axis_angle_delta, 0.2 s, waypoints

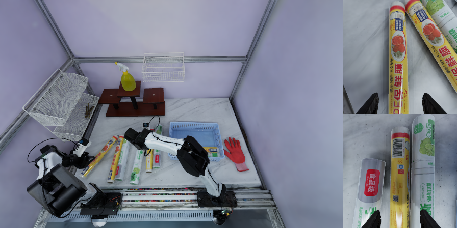R 293 71 99, 49 -1 -87, 3 -100 2, 47. L 211 403 99, 51 -30 -81, -48 -88 2, 55. Camera -119 -71 884, 63 0 -78, -1 -100 -1

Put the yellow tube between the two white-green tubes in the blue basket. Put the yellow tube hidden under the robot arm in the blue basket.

right position: 0.0 0.0 -2.6; rotation: -0.01 1.00 0.00 4.1; gripper: 4.7
left position: -0.4 0.5 -2.7; rotation: 0.55 0.83 0.01 4.4; gripper: 5.4
